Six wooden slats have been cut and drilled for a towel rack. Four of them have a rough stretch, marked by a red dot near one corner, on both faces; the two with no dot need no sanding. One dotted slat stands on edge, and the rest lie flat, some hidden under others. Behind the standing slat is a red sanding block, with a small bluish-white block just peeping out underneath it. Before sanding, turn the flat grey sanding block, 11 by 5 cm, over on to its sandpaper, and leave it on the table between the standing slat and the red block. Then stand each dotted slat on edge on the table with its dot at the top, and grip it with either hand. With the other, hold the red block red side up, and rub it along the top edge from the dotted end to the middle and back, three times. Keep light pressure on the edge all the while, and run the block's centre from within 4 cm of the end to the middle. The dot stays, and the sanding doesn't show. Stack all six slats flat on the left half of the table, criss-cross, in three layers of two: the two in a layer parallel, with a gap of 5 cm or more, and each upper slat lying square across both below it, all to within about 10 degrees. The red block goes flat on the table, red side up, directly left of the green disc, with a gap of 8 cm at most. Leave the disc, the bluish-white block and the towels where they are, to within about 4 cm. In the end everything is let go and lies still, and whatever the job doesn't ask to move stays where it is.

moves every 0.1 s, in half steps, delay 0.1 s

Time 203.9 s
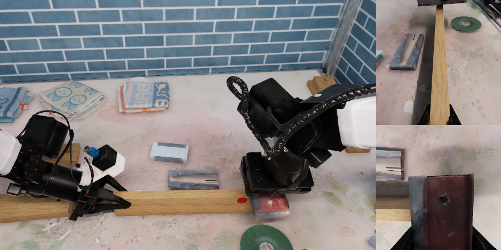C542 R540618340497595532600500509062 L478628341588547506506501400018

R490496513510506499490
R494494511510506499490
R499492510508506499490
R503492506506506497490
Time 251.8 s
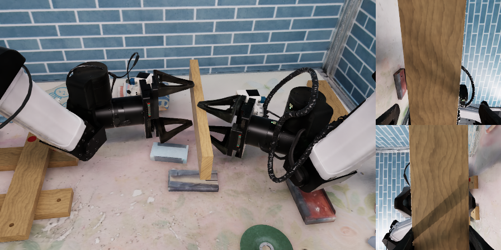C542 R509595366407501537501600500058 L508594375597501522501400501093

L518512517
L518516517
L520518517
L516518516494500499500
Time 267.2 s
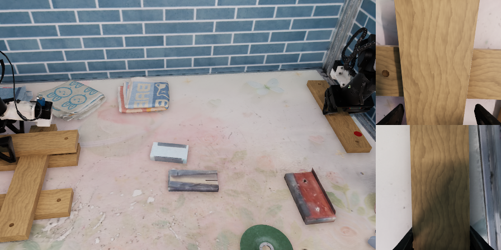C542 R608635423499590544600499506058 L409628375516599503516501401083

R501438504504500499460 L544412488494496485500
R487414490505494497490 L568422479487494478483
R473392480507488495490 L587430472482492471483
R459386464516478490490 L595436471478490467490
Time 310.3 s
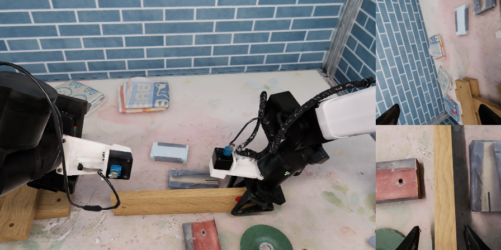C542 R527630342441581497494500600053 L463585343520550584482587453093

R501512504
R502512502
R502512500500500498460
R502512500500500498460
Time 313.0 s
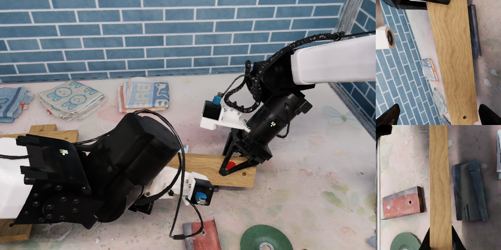C542 R522618352438574474504536593018 L491601346520554582477584450093

R470436498483506524490 L514484530507494491500
R470436498483506524490 L514486530507496493500
R469434502485506524490 L514490532505496493500
R469434502485506524490 L514492532505496495500
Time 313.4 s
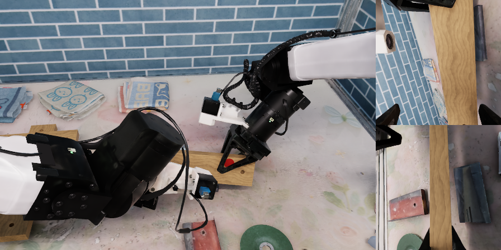C542 R520616352437571470505542591018 L491602348520553583479585451093

R472438500486506524490 L513488526505498495500
R474440498489504523490 L513484520505498495500
R476444497491504523490 L512482518505500493500
R476444499493504523490 L512482516505498495500
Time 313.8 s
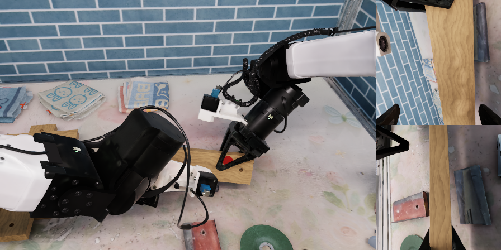C542 R520615352436570469505545589018 L492603350520553583479585451093

R476444499493504523490 L510484516505498495500
R476448499495504522490 L510484516505498495500
R480458497496502518490 L508486513505498497500
R484468496496502514490 L505492511
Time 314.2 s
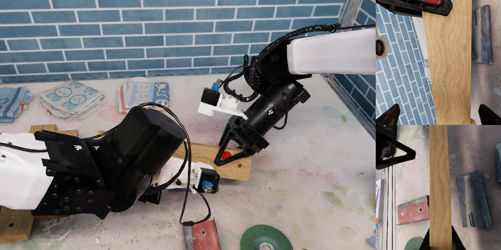C542 R518612352432566468504547588018 L493601351520551583481586452093

R488476496499502510490 L501496504
R492484499501500508490
R496488499
R498492500
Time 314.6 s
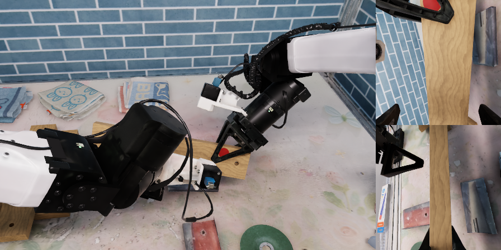C542 R517609352429562467503549587018 L493601351521550584482586453093

R500494500
R500496502
hold
hold
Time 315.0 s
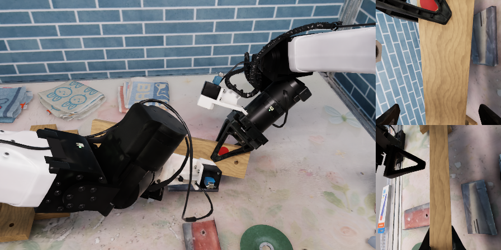C542 R517609352428562467503549587018 L493600352520550584482586453093

hold
hold
L501508504498500498500
L503516506498498498500
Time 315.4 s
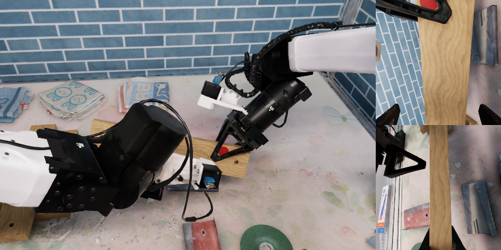C542 R517608352428562468502549587018 L493600352520550584482586453093

L504522513
L506522515
L506518517
L508514515499500496500
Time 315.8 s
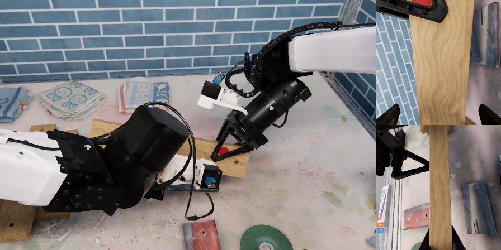C542 R517608352428562468502548588018 L493603354518551584482586452093

L509512509
L511512510
L511510510499504496500
L510508512
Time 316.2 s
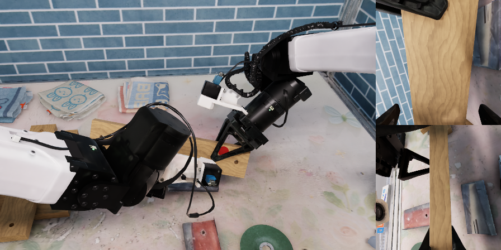C542 R517608352428562468502548588018 L493605356517551585483586452093

L511506508
L512502504
L510502499
L508500499
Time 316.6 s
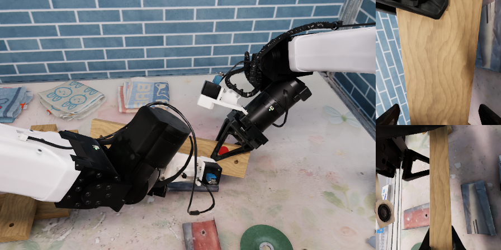C542 R517608352428562468502548588018 L494606357518550585483586452093

L508502499
L508502499
L506502499
L504502499
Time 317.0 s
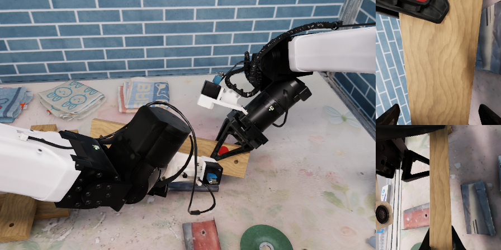C542 R517608352428562468502548588018 L494606357519551584483586452093

hold
hold
hold
hold
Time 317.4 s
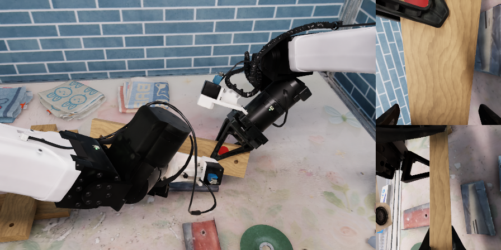C542 R517608352428562468502548588018 L495606357520551584484586452093

L498500502500498500460
L498500502500498500460
L498500500500498500460
L498500500500500500460
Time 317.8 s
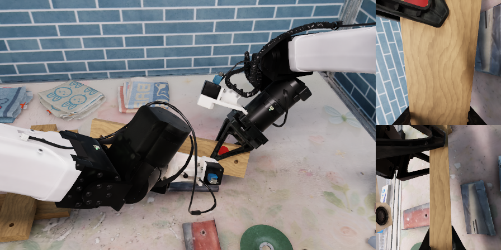C542 R517608352428562468502548588018 L495606357520551584484586452058

L498500500500500500460
L498500500500500500460
R502500500500500498530
R502500500500500498530
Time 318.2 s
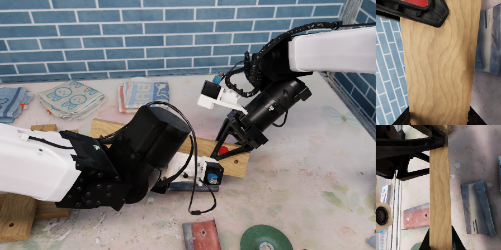C542 R517608352428562468502548588020 L495606357520551584484586452058

R502502498500500498525
R507512495497500494500 L502490502
R509520493495500491500 L503484505505498495490
R509522493495500491500 L503484505505498495490
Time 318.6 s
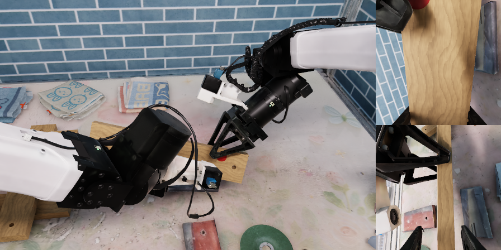C542 R516606353426560469501546589047 L494608356519553582481584450058

R509520493495500491500 L503484505505498495490
R509520493495500491500 L503484505505498495490
R518510499495500493500 L483484504505498495490
R525498506497500494500 L464484501505498495490
R545482512 L433484503
R560468520501500496500 L419480503500500498490
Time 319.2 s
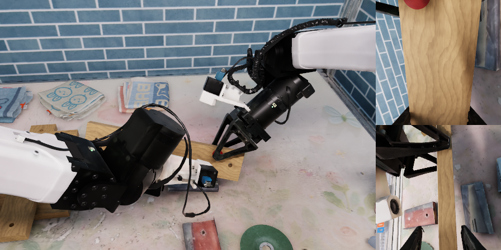C542 R518606353428562469502547588047 L490608357518552583483585450058

R564464521502500498500 L424480506
R575474513504498499540 L430484498490504497490
R582484505508496497540 L429498488480504497490
R575488500508494497527 L436508483476506499490
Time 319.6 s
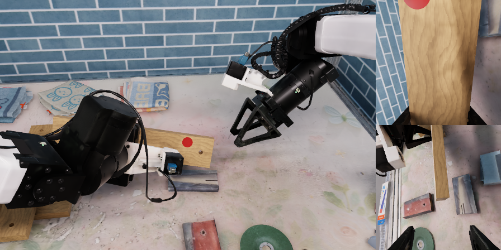C542 R528601357427563473504543590076 L476604359516552584488586450058

R559488498510494499506 L433520472466504499490
R543486496510492499500 L431532462458504500490
R533486497510494499500 L435536457456504500490
R519486495508494499500 L433530456454504498490
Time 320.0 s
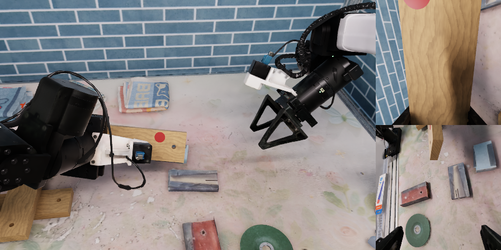C542 R538601358427564475503539592092 L461605358512563576493577437058

R513486496506496499500 L437522457454504496490
R507486495 L445512460458506494490
R505486495 L445508460459506492490
R505484495 L444508456457506490490
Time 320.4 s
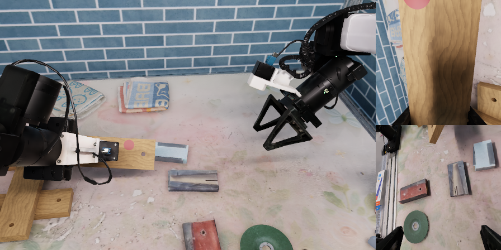C542 R539601358428565475502538593092 L447608354509576564498564424058

R505484495 L450508457459508490490
R503486496 L448510452457508490490
R502490498 L450514451453510487490
R502496500 L454518451453508487490
